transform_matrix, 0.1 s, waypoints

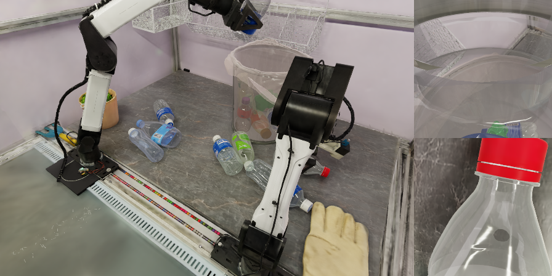R 371 -282 43, 11 -7 -99, -96 -26 -9, 92. L 423 -37 415, 69 -60 -40, -71 -65 -27, 61. Camera -255 -355 577, 63 45 -63, 58 -82 0
right matrix: 0.252 -0.961 0.111 0.371 -0.963 -0.260 -0.065 -0.282 0.092 -0.091 -0.992 0.043; gripper: 0.092
left matrix: 0.101 -0.715 0.692 0.423 -0.472 -0.647 -0.599 -0.037 0.876 -0.267 -0.403 0.415; gripper: 0.061

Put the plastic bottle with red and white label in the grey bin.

right matrix: 0.265 -0.958 0.112 0.372 -0.962 -0.271 -0.044 -0.281 0.073 -0.096 -0.993 0.017
left matrix: 0.169 -0.676 0.717 0.463 -0.183 -0.737 -0.651 -0.107 0.969 -0.021 -0.248 0.373; gripper: 0.021
